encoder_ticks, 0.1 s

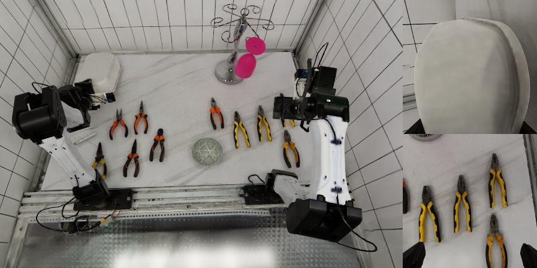R joints -14 54 61 -64 -4 -7, 230 -346 226, 55 -5 -83, -9 -100 0, 93. L joints 19 113 42 49 16 97, 466 412 68, 93 2 -37, -37 0 -93, 74. Camera -183 -34 845, 47 -2 -88, -4 -100 1
1894,2659,2737,1324,1998,1972,93,2265,3338,2524,2603,2227,3154,74

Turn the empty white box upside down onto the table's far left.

1894,2659,2737,1324,1998,1972,93,2264,3342,2519,2600,2222,3150,89
